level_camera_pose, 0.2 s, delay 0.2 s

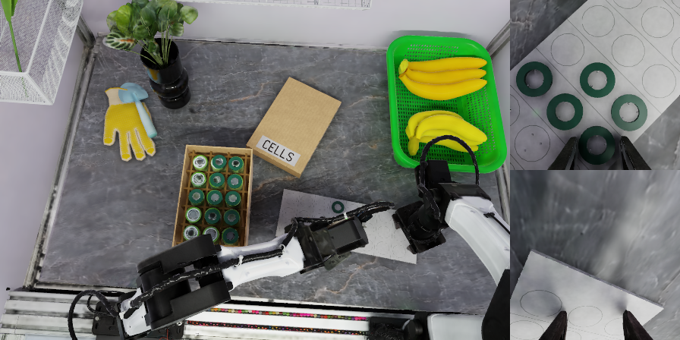R 360 883 155, 0 100 -9, 36 -9 -93, 49. L 188 884 149, 41 87 27, 56 0 -83, 37. Camera 901, 0 94 34, 100 0 0
R590721289500600491536491407049 L547721287541587527556500417037

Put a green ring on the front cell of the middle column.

R590721288499599489535490407050 L547721287540587527556500417026
